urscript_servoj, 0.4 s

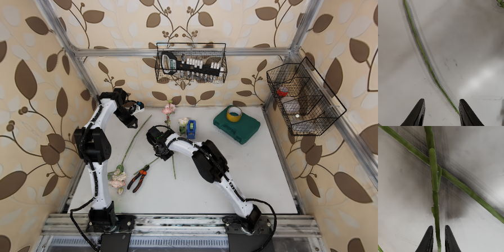R joints 50 139 114 -46 2 95, 348 109 28, 23 23 -95, -67 -67 -32, 13. L joints 0 131 126 -75 10 42, 483 274 130, 17 -17 -97, -69 -72 1, 40. Camera -139 -61 899, 62 2 -78, 1 -100 -2
servoj([0.8781, 2.4225, 1.9814, -0.8063, 0.0307, 1.6614]) # right
rq_move(220) # right
servoj([-0.0011, 2.2905, 2.1923, -1.3167, 0.1769, 0.7386]) # left
rq_move(144) # left

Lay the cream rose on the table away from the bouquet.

servoj([0.8849, 2.4236, 2.0698, -0.8980, 0.0324, 1.6684]) # right
rq_move(255) # right
rq_move(145) # left
